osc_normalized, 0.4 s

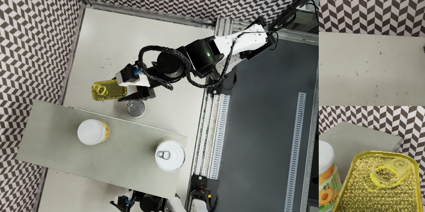R 367 -77 464, 86 45 -24, 46 -89 0, 55. L 379 316 120, 98 9 -16, 9 -100 0, 95. Camera 232 4 1038, 3 -9 -100, -98 -18 -1

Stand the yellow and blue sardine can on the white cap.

[0.040, 0.017, 0.080, 0.007, 0.009, 0.029, 0.71, 0.000, 0.000, 0.000, 0.000, 0.000, 0.000, -1.00]
